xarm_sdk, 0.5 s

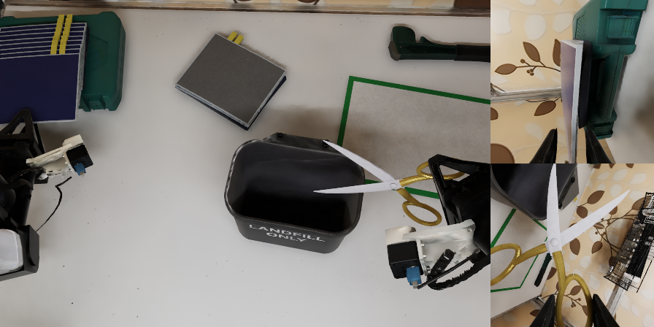R 258 -222 299, 79 35 -51, 39 36 85, 35. L 428 380 98, 98 6 -17, -17 -1 -99, 28. Camera 14 -22 908, 39 4 -92, 2 -100 -4
right.set_servo_cartesian([257.8, -222.0, 298.8, 120.9, 8.5, 119.0])
right.set_gripper_position(319)
left.set_servo_cartesian([427.8, 380.0, 98.0, -99.7, 0.1, -86.7])
left.set_gripper_position(254)

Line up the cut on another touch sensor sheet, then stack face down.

right.set_gripper_position(0)
left.set_servo_cartesian([424.0, 379.1, 107.8, -100.4, -0.2, -86.6])
left.set_gripper_position(41)
